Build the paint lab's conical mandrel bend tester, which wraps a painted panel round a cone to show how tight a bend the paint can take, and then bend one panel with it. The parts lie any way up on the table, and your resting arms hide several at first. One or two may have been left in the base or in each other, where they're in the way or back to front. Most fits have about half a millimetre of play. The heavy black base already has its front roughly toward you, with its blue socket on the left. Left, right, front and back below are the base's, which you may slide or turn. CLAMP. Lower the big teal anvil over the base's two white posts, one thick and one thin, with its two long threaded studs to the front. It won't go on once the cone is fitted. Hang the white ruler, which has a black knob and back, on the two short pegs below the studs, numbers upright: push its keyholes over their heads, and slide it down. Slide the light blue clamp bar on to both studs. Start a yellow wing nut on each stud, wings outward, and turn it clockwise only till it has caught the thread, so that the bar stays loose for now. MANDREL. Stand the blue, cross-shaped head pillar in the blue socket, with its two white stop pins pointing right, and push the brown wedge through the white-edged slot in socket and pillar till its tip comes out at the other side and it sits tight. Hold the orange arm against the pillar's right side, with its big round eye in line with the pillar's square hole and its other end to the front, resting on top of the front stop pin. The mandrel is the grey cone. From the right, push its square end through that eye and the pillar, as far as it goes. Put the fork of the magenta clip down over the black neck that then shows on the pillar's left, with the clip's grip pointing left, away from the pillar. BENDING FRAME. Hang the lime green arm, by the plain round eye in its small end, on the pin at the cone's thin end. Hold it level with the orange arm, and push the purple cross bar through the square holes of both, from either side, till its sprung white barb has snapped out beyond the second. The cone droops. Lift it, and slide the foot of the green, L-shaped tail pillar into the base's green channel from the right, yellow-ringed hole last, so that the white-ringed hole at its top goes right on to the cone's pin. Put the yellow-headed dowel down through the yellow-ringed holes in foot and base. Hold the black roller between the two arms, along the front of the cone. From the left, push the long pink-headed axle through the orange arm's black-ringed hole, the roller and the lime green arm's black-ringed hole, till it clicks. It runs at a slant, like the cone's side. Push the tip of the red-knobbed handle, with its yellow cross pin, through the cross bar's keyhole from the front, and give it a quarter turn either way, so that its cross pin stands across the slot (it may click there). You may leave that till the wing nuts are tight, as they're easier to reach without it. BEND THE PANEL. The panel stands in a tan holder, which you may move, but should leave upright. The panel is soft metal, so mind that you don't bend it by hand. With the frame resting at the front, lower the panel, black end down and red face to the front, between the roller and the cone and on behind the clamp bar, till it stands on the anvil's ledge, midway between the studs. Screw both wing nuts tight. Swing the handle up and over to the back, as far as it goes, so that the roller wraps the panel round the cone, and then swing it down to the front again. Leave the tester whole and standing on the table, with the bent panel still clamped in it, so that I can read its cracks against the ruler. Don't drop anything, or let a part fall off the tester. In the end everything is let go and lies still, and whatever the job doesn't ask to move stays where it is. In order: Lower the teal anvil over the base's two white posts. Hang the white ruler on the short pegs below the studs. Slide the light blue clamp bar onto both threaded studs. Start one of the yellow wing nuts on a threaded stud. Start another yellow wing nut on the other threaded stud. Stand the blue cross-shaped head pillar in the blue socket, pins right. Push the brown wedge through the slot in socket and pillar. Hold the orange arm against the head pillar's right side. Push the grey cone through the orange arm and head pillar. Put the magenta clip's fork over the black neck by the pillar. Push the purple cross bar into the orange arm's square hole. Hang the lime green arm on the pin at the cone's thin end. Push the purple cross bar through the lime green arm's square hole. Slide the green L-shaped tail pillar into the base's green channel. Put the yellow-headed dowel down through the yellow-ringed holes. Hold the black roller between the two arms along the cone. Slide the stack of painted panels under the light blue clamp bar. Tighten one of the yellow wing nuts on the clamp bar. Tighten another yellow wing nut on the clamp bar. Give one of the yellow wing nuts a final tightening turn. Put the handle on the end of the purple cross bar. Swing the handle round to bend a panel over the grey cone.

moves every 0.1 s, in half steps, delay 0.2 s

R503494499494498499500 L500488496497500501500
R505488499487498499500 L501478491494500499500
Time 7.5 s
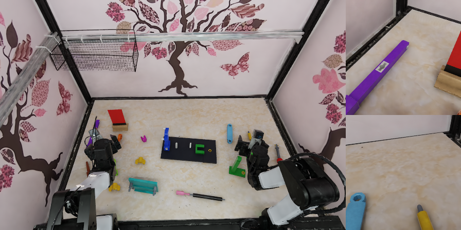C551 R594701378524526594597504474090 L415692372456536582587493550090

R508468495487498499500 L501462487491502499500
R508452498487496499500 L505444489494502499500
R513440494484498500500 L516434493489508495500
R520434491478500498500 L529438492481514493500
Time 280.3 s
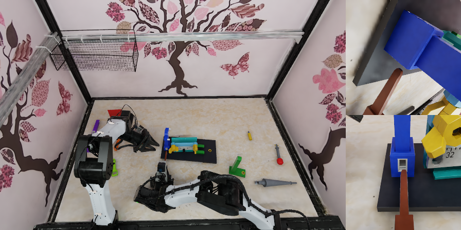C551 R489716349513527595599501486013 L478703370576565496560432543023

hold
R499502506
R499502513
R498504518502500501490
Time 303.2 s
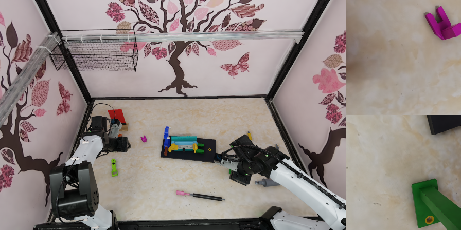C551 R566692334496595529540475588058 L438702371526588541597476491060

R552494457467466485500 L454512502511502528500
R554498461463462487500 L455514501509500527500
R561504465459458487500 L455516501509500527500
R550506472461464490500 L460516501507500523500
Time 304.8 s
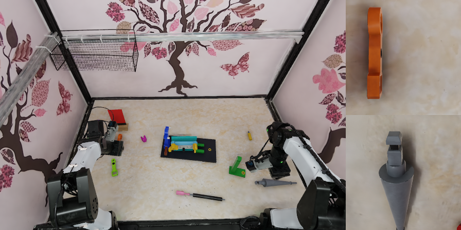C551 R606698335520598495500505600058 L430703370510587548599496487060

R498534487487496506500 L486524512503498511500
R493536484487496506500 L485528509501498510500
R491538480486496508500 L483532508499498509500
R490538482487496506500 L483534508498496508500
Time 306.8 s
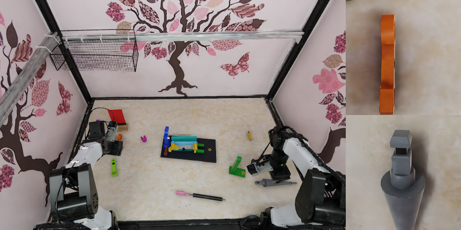C551 R609705333519598489500511599058 L428706373506586551599501487060

hold
R498500508513498501500 L502514515503500499500
R494500513526498504500 L501526533506500501500
R496500514533498504500 L500540538504498500500
R501498517534500502500 L501540536
R507508516529500499500 L505530526504498500500
R511516513524502498500 L504520521503496499500
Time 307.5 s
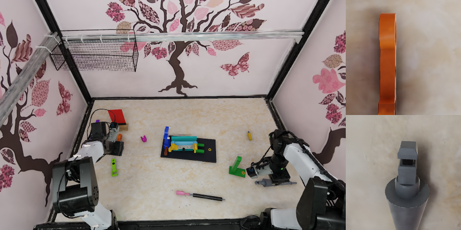C551 R607706332517598496498504600058 L428713376506587550599501487060

R513524517520502498500 L507498516504496500500
R514526523515502498500 L509482512507496500500
R515528525514502497500 L514476511509496501500
R514528523511504497500 L515478509509496501500
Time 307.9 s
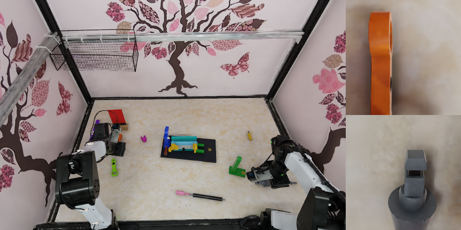C551 R607710330517599502498498600058 L429717378506587549599500487060

R515528518510504499500 L515478507507496500500
R515526518508504498500 L513476506507496500500
R514522520508504498500 L513474506509496501500
R514520520508502498500 L516474505509496501500
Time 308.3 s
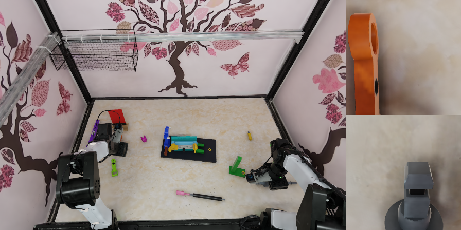C551 R608715330517599503498498600058 L432717378506587549599500486060

R513518517508504498500 L516476505509498501500
R512516514508504498500 L514476508507498500500
R509510515508504498500 L507466511507498500500
R510504518508502498500 L503456514509498501500
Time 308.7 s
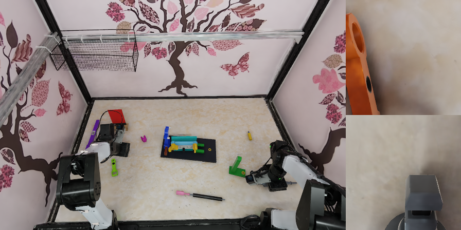C551 R609718330517599502498498600058 L434717377507587549599501486060

R510500518508502498500 L492452505504502500500
R508500517508502498500 L484450495501504498500
R509498515508504498500 L487454499
R508498514505504499500 L483458497504500498500
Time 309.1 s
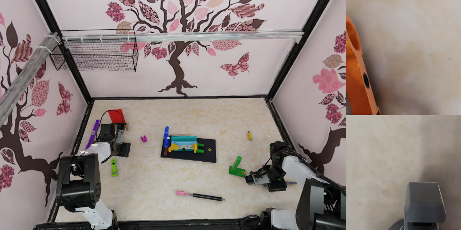C551 R609719330517599503498498600058 L435716376507587548599500485060

R507498511505504499500 L484460495505500499500
R504498509 L484460495507498500500
R505498508 L484462495508498498500
R501498505 L485468493505498499500
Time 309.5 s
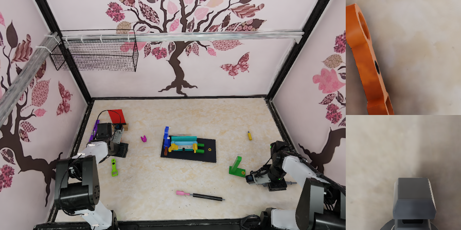C551 R609719331517598504499496600058 L432714374507588547599500485060

L486476489504496498500
L488480486
L492480486
L495480490
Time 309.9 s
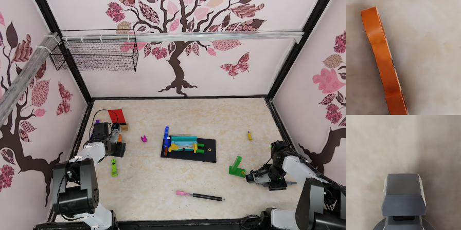C551 R610719331518598505499495600058 L430712374506587549599501486060

L499482495
L500484496
L500484496
L500484496
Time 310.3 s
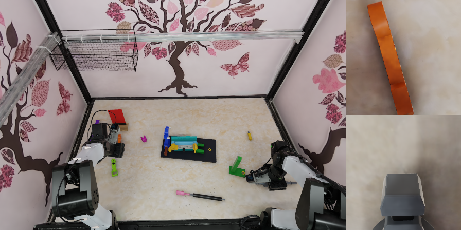C551 R610719331518598505500495600058 L429711373506587549599501487060

L499486497
L499492497
hold
hold
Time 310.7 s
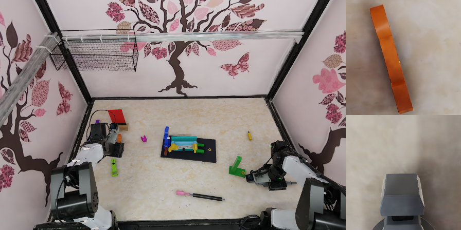C551 R610719331518598505500495600058 L429709372506586550599500487060

R502498501500498500460
R502498501500498500460
R500500500500498500461
R500500500500498500466
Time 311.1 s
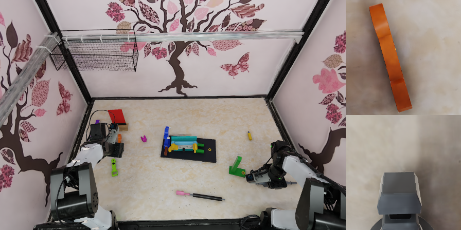C551 R610719332518598505500494600037 L429709372507587550599500487060

R500500500500498500466
R500500500500498500466
hold
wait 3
R499478497497500501490 L496500521502484501481
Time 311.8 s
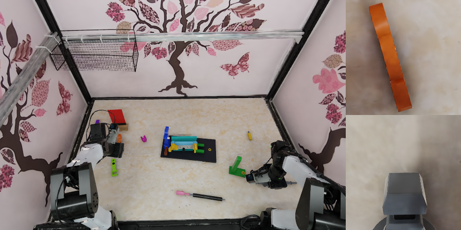C551 R610719332518598505500495600034 L429709372507587550599500487060

R499458495 L493500538504470500481
R501438505498510499490 L491500553506460501489
R505430515501520498490 L489500564506458501500
R508434533501534498490 L490496566508460502500
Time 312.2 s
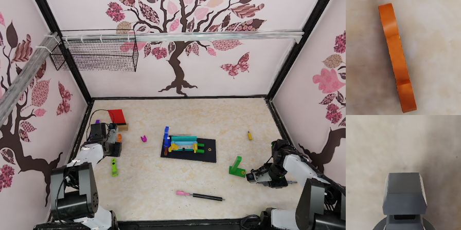C551 R610716332517598505499495600034 L428710373504587550600500494042

R508444545503542499490 L490492566511462502500
R505468531498536499490 L492492551511472502500
R502472539500538500490 L497494547510482504500
R501470548500540500490 L500496547510490504500
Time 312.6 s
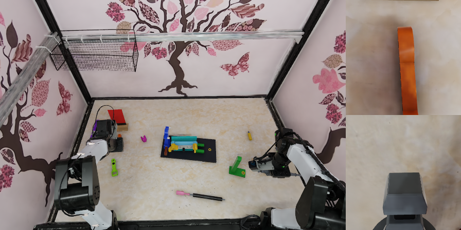C551 R611706340518598506511492599034 L428711379496586550600499510042

R503470553501540498490 L503496549508494502500
R494476564504532498490 L502504546508496502500
R485486563503524499490 L501512540505496503500
R478492571503520499490 L500520538505496503500
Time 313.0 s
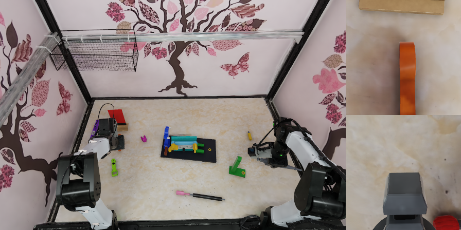C551 R612702349518598505527491596034 L428711382494585552599499514042

R485494552503516499490 L501516533505498503500
R472502546501514498490 L500514535505498503500
R459510545500512500490 L499516532
R446516554500510500490 L499524532502496504500
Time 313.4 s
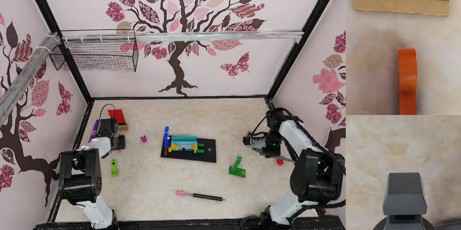C551 R609701359518598505532490594034 L428715383494586551599499514041

R438522551500516500490 L498516529
R436524548502522501490 L498506529505496503500
R435526545502526501490 L500494531508498502500
R437532534500520500490 L500492531508498502500
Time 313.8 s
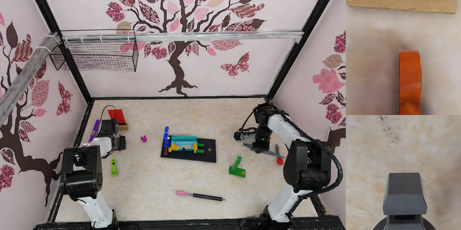C551 R600704368517598503534491594034 L428718384494586550599499514041

R443532524498514499490 L499494528506498501500
R451530515498510499490 L500494526505498503500
R465520511500508500490 L499494525505496503500
R478520513502508501490 L499494525505496503500
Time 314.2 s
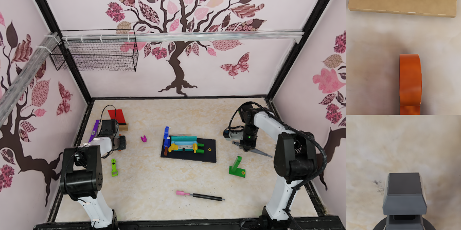C551 R589710372517599500538494592034 L427718385493586551599499514041

R487520513503508499490 L501496522
R489524514503506499490 L502500513
R490522513 L500502504
R492520509
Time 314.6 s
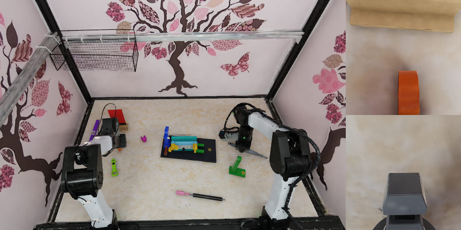C551 R586714373517599498539495592034 L428717388492585553599500515041

R495518504
R497522501499504497490
R499526495
R498524492497504498490
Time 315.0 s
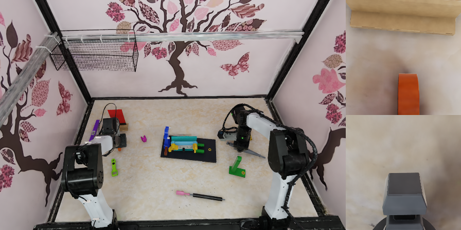C551 R585716375517599500539493592034 L427718388492585553599500516041

R499518490
R500512493
R501510491
R499510490
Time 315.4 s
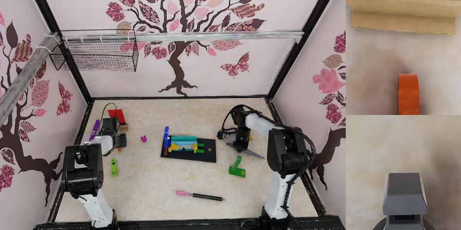C551 R585718375517599500539494592034 L427717388492585553599500516041

R500510488
R501508491
R500506496
R501504498
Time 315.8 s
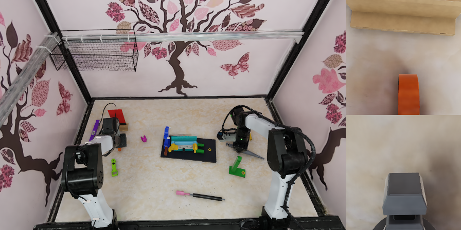C551 R585719375517599499540494592034 L427717388492585553599500516041

R501504498
R501504498
R499504497
R499504497
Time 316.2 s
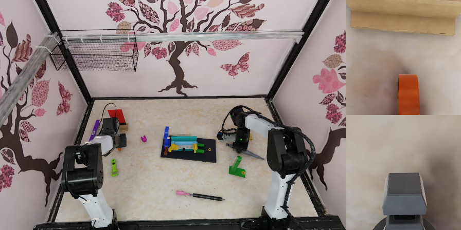C551 R585719375518598499541494591034 L427717388492585553599500516041

hold
R501502498499500502514 L500500500500500500460
R499502497499500502514 L500500500500500500460
R498502499499500502513 L500500500500500500482
L500500500500500500489
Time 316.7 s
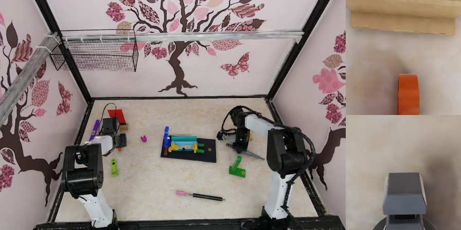C551 R585719374518598499541494591040 L427717388492585553599500516015

L500500500500500500489
L500500500500500500489
hold
hold
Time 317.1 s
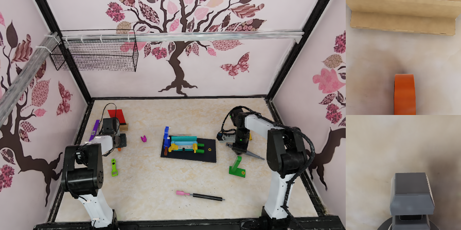C551 R585720374517598498541494591047 L427718388492585553599500516012

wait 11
R501468503 L492498498497498517490
R498438503504500498500 L484498495495494532490
R499442502 L486498496496494530490
R492440490500498507500 L491498492493496538490
R483436478497496517500 L491496492492496544490
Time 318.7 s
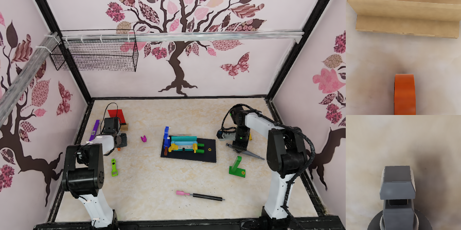C551 R584717375517599499541494591047 L427717388487584553598505517012

R480434483499494532513 L495496492491496553490
R480438488502490543513 L495494492491496558490
R488450488504490551507 L488494488490496559490
R492460486504490554500 L484492488490494562490
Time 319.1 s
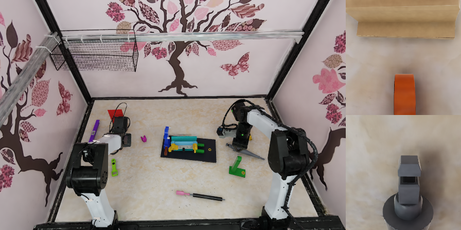C551 R582710375509600498540498592056 L430717389470580551595526516012

R492466490511490556500 L481490489489492564490
R492470490514490558500 L483488490491492565490
R492476490519492556500 L486490489491494558490
R494478494523494554500 L488490486492496551490
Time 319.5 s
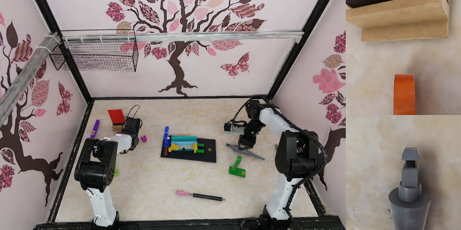C551 R584707375488599499539506592059 L432717390452573549587547515012

R497476498529494553500 L489496487491496537490
R498474503532494552500 L492502490493498526490
R500476504534496551500 L491500492494498517514
R501478505537498551500 L490500489494498513500
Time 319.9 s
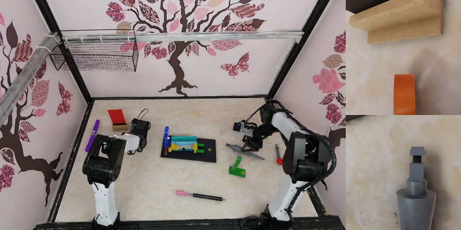C551 R587706373461592506538510592059 L434718390437562547574566512012

R508482502538500545500 L490500489495498511505
R514484504537504539500 L490498489496498510494
R520494498535506531500 L490498489496498510500
R520504494531508526500 L492498490496498510500
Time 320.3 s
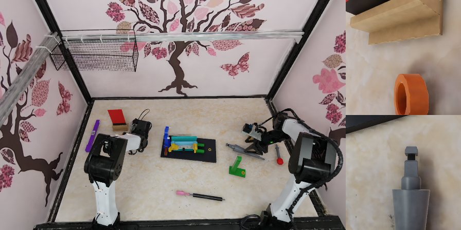C551 R590708372444581516539509592059 L433718390436560547572568512022

R512508491527506521500 L497488489499498506500
R504504493525504520500 L505478489501498503500
R496494500521502515500 L507478485501498503507
R493490500517500510500 L507476485502496501507
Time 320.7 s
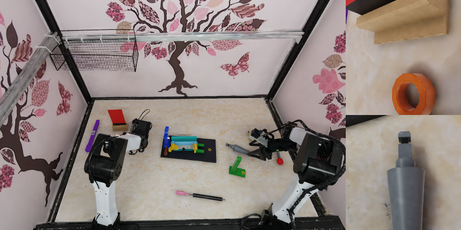C551 R595712370435571528544504590059 L433717390434559547570570512019

R492486502512498507500 L508472484503494499509
R493486500510498506500 L508468484505494499506
R492488498507500507500 L512460484507494497513
R492488498506500506500 L515454483508494495511
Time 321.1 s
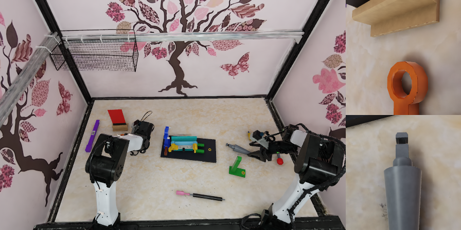C551 R596712370434568532544501590059 L435718388433559545569572510028

R495488497504500505500 L511460478508496479526
R498488499 L505470473506496464521
R498490499 L506484466502500450511
R498494499 L512504458498504442500
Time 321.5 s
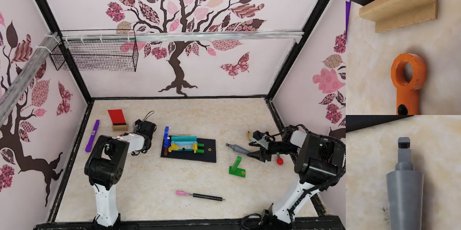C551 R595712370432566533544500590059 L437714386434560546571569512055

L515516453493506439500
L522520452492508436500
R499502497 L524510456496506437500
L525504459498506438500
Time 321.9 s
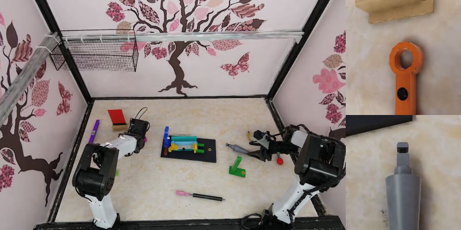C551 R595711370432565534544499590059 L438711382450573547585551512060

R499502497 L520496460499504443500
L514492462501502449500
L507490465501500456500
L504492467501500463500
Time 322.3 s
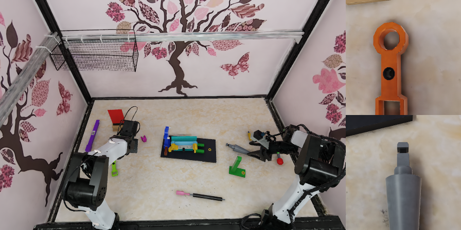C551 R595711370432565534544499590059 L438711378470582548595528511060

L504494470500500469500
L505498473500500474500
L504496479501500475500
L500494481501498475500
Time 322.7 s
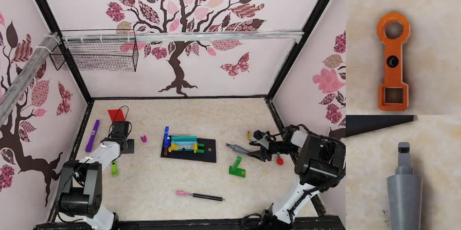C551 R595711370432565534544499590059 L436709375481585549598515513060

L496490484502496473500
L500492484502498478500
L507494485502500482500
L511496486501502487500
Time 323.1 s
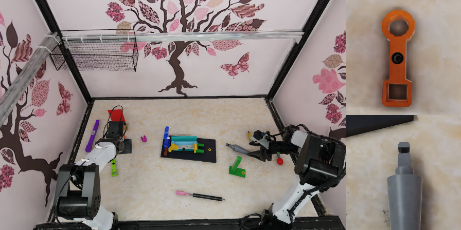C551 R595711370432565534544499590059 L434708374486586549599507515060

L511498486500502488500
L508498486502500489500
L507498488501500491500
L504500493
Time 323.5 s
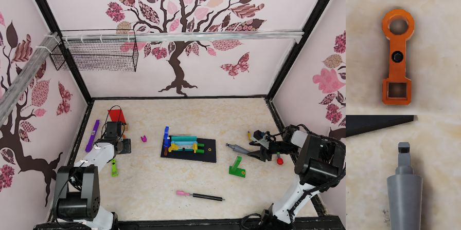C551 R595711370432565534544499590059 L434708373489586550599504515060

hold
hold
hold
hold
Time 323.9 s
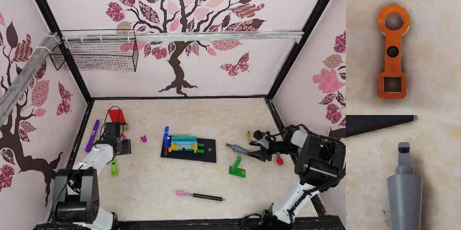C551 R595711370432565534544499590059 L435707372492586550599500515060

hold
R488512512499502502500 L485518517502502501500
R477520523 L473532528
R478520524 L474534531502504501500
R472528523 L487542532501506503500
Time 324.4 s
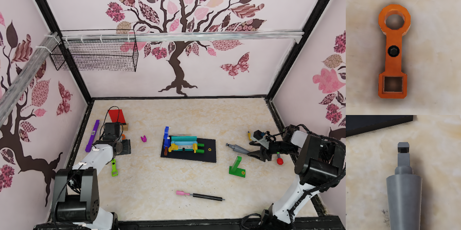C551 R595711370432565534544499590059 L434708373492586550599500516060

R474534519 L499536532503508502500
R479530515 L501528529503508502500
R482528515 L500526526503506502500
R484524514500502500500 L500524526
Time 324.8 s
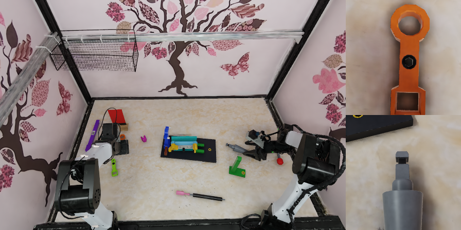C551 R591713372432565534544499590059 L431713375492587549599500516060

R483526513 L499524525
R487522511 L499520521
R489522510 L500516519
R489522510500500500500 L500516519
